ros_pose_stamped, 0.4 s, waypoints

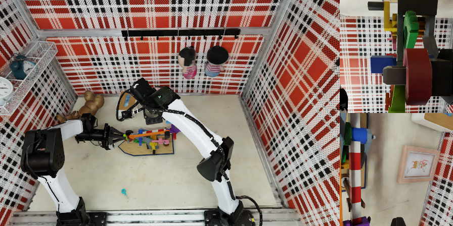R 359 15 282, 51 18 -84, 83 16 53, 0. L 333 158 149, 4 -98 -20, 100 5 -1, 12. Camera -133 -64 879, 64 0 -77, -1 -100 -1
right_pose: {position: {x: 0.3593, y: 0.0152, z: 0.2825}, orientation: {x: 0.603, y: 0.747, z: 0.238, w: 0.147}}
right_gripper: {position: 0.0000}
left_pose: {position: {x: 0.3328, y: 0.1577, z: 0.1486}, orientation: {x: 0.533, y: 0.564, z: -0.440, w: 0.452}}
left_gripper: {position: 0.0120}

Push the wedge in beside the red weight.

right_pose: {position: {x: 0.3550, y: 0.0140, z: 0.2655}, orientation: {x: 0.609, y: 0.753, z: 0.209, w: 0.138}}
left_pose: {position: {x: 0.3326, y: 0.1573, z: 0.1482}, orientation: {x: 0.535, y: 0.567, z: -0.435, w: 0.450}}
left_gripper: {position: 0.0000}
